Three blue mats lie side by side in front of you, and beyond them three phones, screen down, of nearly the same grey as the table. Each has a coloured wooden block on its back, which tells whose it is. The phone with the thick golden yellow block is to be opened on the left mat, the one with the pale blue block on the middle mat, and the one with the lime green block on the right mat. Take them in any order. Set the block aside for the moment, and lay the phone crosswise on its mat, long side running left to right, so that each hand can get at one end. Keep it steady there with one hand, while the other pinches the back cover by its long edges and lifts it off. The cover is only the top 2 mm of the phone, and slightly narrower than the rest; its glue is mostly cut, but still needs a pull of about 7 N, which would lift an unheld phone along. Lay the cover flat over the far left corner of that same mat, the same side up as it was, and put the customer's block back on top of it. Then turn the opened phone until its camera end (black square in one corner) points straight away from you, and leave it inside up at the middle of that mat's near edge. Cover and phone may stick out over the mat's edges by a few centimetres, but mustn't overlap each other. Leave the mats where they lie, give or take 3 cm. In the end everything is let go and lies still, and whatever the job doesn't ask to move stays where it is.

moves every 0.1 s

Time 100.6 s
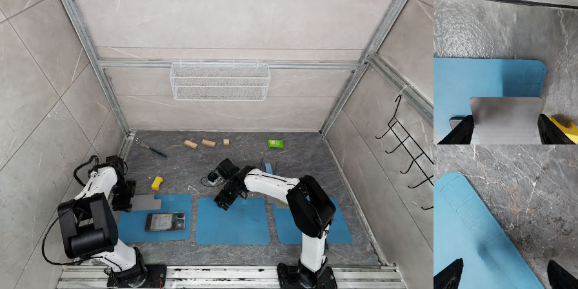C549 R510715358478596515559501581092 L408708349499600502492498600069

R518464541506519506500 L488506510498503499490
R518465542506518506500 L488507510498502499490
R519468541506518505500 L488508510
R521473541505518504500 L488509510
R522477540504519504500 L488510510
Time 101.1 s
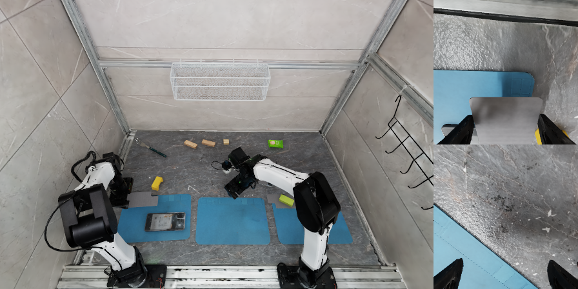C549 R524711368486598516575500566092 L403710352500600501492499600069

R523481540503519503500 L489512511
R524484539502519503500 L488512512
R525485539502518502500 L488513513
R525485539502518502500 L489515511
R526485539502518502500 L491517510
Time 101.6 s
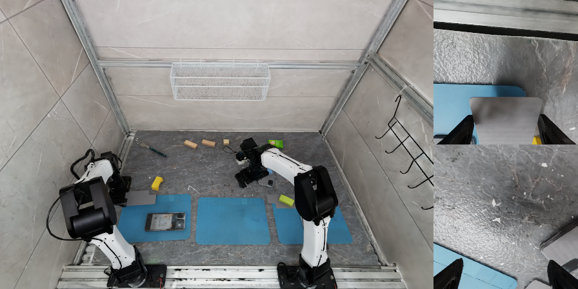C549 R538711377495599510587499549092 L400713356500600500492500600069

R527485539502519502500 L493519508
R528486538502519502500 L493520507
R528486538501519502500 L494519506
R529487537501519502500 L495519504
R527489535502518502500 L497516502
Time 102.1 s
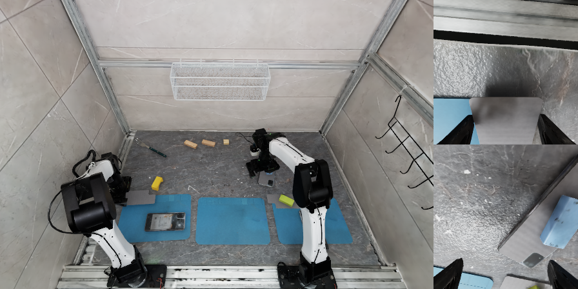C549 R553710387500600503596499529092 L398717359499600501493499600069

R524491531502516502500 L498514499
R519492527503514502500 L499513497
R509490524505510503500 L500512496
R506491523506508503500 L500512495
R505490523506508503500 L500512495498502498490
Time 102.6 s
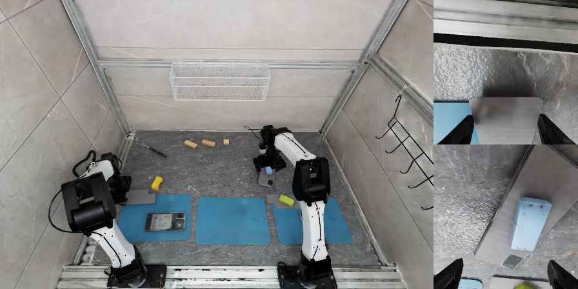C549 R561711390502600497598499518092 L397718359499600502493498600069

R505491525507508503500 L501512495498502498490
R506492525507508503500 L501510496
R505492523507507503500 L501506499
R504492524507507503500 L501502501
R503491524508507503500
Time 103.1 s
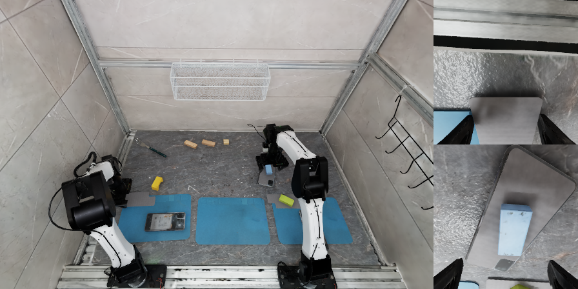C549 R564712393502600494599499512092 L397721358500600501495499600069

R503492523508507503500
R501491521508506503500
R499490521509505503500
R497490521509504503500
R496490520509504503500
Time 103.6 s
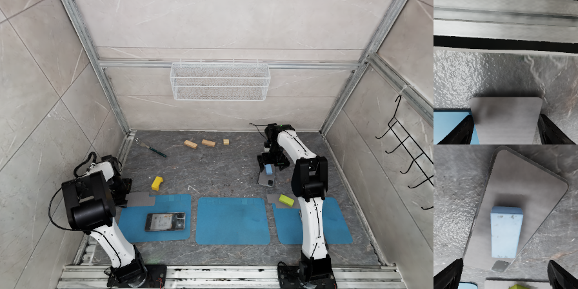C549 R566713393502600492599498510092 L397721358500600501495499600069

R496490521510504503500
R496490520510504503500
R497491519509503503500
R497492516507502503500
R498493511505501502500
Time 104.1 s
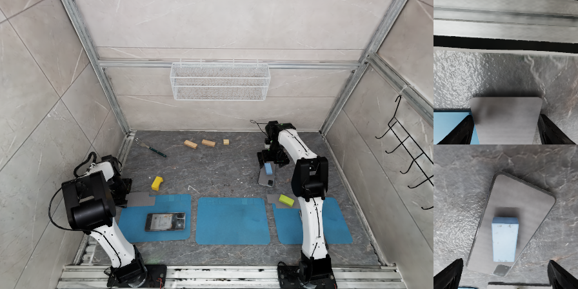C549 R566711398501600499600499507092 L397721358500600501495499600069

R498497505503500501500
hold
R499501498
R499501496
R499501496
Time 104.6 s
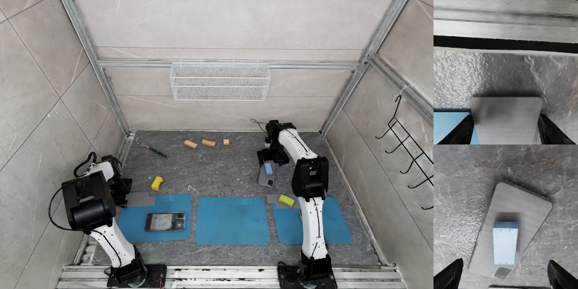C549 R565711398500600500600500506092 L397721358500600501495499600069

R499499497
R500497499
R500497499
R500497499
R500497500
R500496501
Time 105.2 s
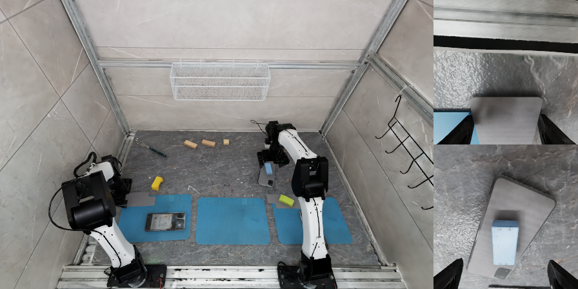C549 R565712398501600499600500506092 L397721358500600501495499600069

R500496501
R499500505501502500464 L500500499500500500525
R499505509501504501464 L500499500500500500525
R499507509501504501480 L500499498499500500518
R499511508 L501501490496500500500
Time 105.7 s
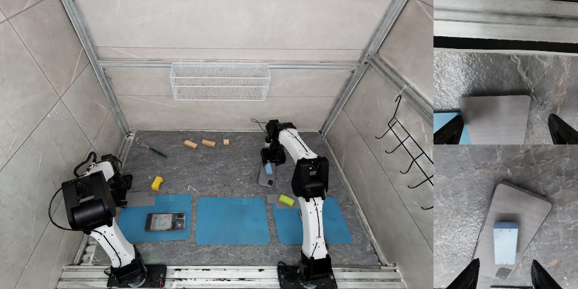C549 R565710399500600501600500505057 L397721361501600505495495600092

R499516503 L501488490496500500500
R499518502 L501475490496500500500
R500520502 L505463492496506500500
R500521500497501499500 L506453499498513501500
R500521499497501499500 L508453506501520503500
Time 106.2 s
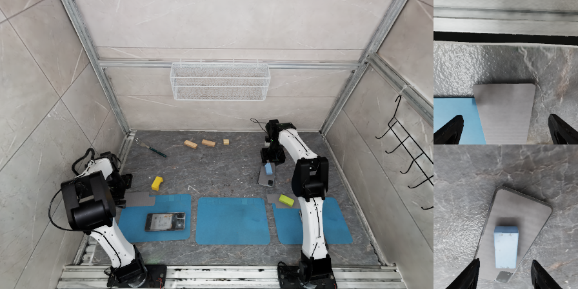C549 R565711400500600503600500505057 L398715359503600499499501600092

R500522499497501499500 L511458506502525503500
R501521499497501499500 L514469504501528503500
R501520500497501499500 L513476504501529502500
R501518500497501499500 L511480506502529503500
R501518499497501499500 L510481508503530503500
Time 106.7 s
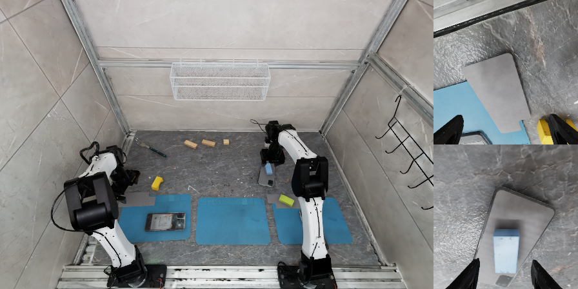C549 R565712400500600503600500505057 L405711361503600498530501596092

R501518498497501499500 L511482510503530503500
R501518498496501499500 L510482511503530503500
R501516499497501499500 L510483512503530503500
R501515499497501499500 L510485511503530503500
R501514499497501500500 L510487510502530503500
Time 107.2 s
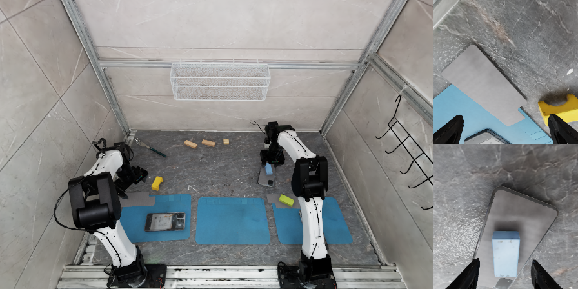C549 R565714400500600502600500504057 L410709364503600499560499580092

R501512499 L510489510502530502500
R501507500 L510489511502530502500
L510489512502531502500
R500498501 L511489512502531502500
R500497501 L511489512502531502500
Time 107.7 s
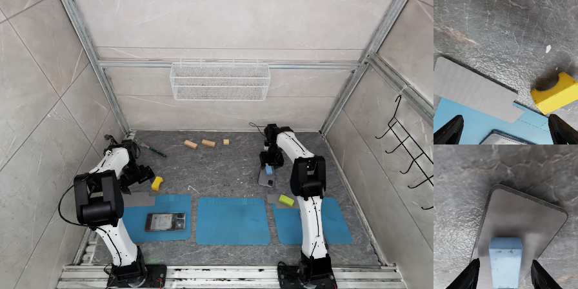C549 R565717399500600499600500504057 L416709367503600499583498555092

R500497501 L511489511502530502500
R500497501 L511489511503530502500
R500497501 L511488512503530502500
R500498501 L512488513503531502500
R500498501 L512488514503531502500
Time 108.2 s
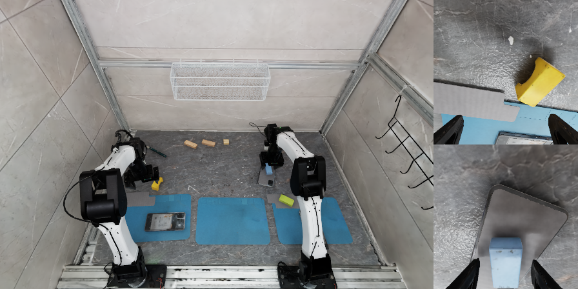C549 R565717399500600499600500504057 L421709370503600498597498524092

R500498501 L512489513503531502500
R500498501 L511492512503529502500
R500498501 L509493511503527502500
L507493510503522502500
L505493511503519502500
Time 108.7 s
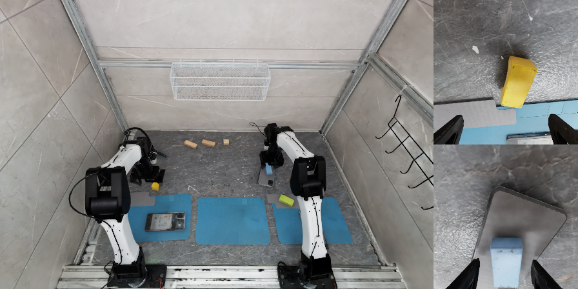C549 R565717400500600500600500504057 L426710372503600497600497494092

L504493512504517502500
L504494513504516502500
L504495513505516502500
L504494514505514502500
L502492513506510502500
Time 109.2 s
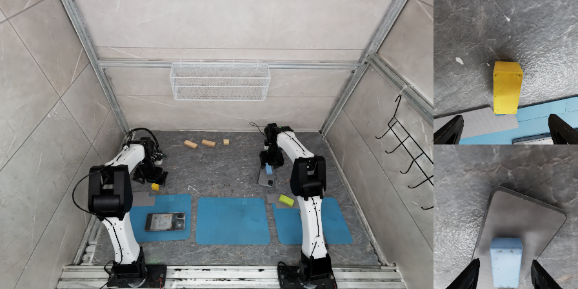C549 R565717400500600500600500504057 L428712372503600496598496479092

L500490512505507502500
L499489511505505502500
L498489510505504502500
L498489510505503502500
L499490509504502502500
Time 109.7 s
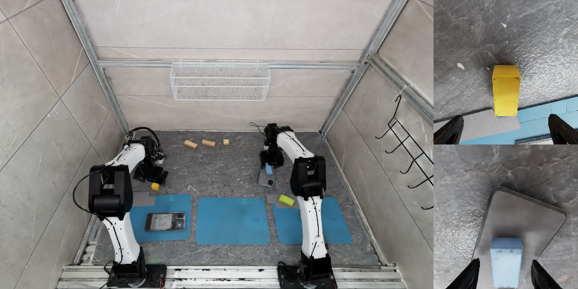C549 R565717400500600500600500504057 L428711374502600498597498475092

L499492507503502501500
L500494504
L500497500
hold
hold
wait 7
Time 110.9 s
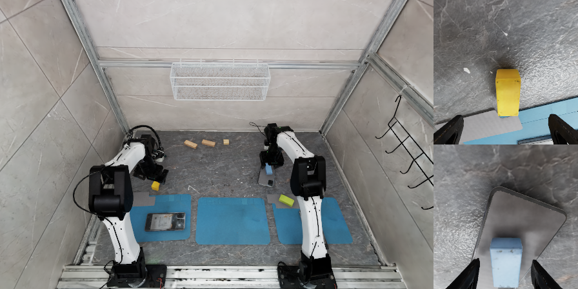C549 R565717400500600500600500504056 L428710376501600500596499473092

R500498500500500499461 L503506504501500500464
R500497500500500499461 L505513508500500500464
R500497500500500500479 L505518508500500500480
R500497501501500500490 L503522507
R500497501501500500490 L501525505
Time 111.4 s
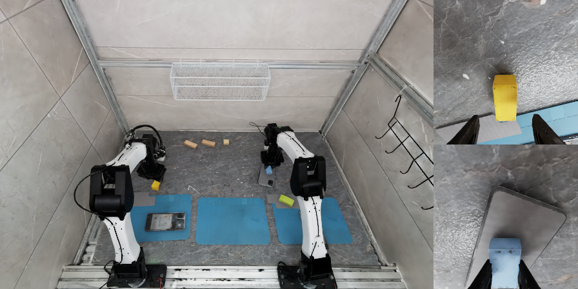C549 R565717400500600500600500504028 L429711377501600502596500472056

R500497501501500500490 L500527502
R500485501 L500526500
R500473501 L500523501
R495464498501501500490 L500522501
R490463493500502500490 L500522501
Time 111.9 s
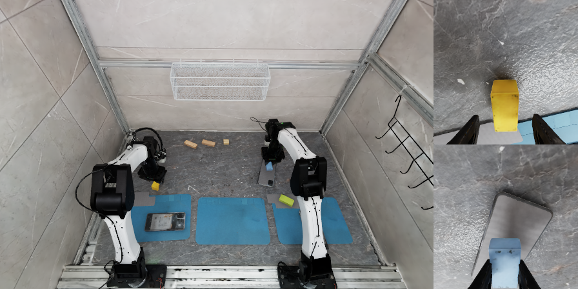C549 R565710402499600503600501503028 L429714377501600502596499472056

R480475482497504499490 L500522500
R471480477497505499490 L500521499
R461485475499506500490 L500519499
R458487474500506500490 L500518499497498500500
R461494475500508500490 L500517499497498500500
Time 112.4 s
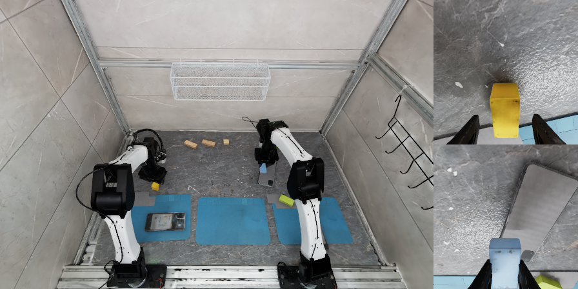C549 R554705393500600499600500498028 L429716378501600502596500472056

R463499480501509500490 L500516499497498500500
R464503481502509500490 L500516499497498500500
R463503482502509500490 L500516498497499500500
R462502483503509501490 L500514498497499500500
R461502484503509501490 L500508499
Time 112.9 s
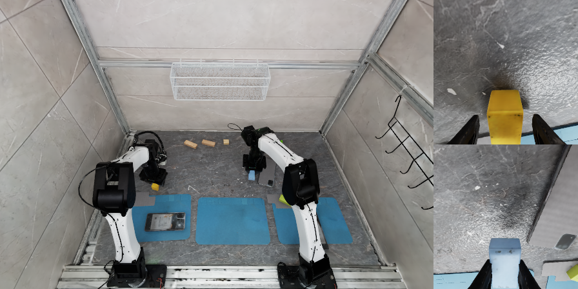C549 R540708385501600498599499489028 L429719377501600500596499473056

R466507485503509501490 L500502501
R471511487503508501490
R478511490502507501490
R486511496503505501490
R491510500503503501490
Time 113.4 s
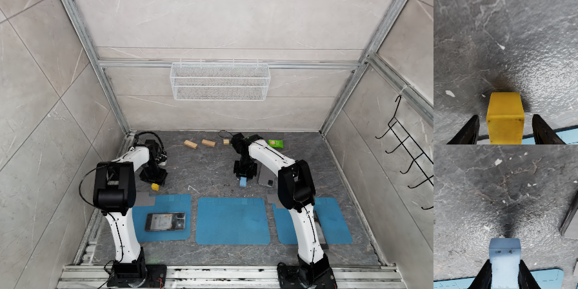C549 R531713380500600498598499482028 L429720377501600500596499473056

R495511500503502501490
R495509500
R495508500
R494506501
R495506500
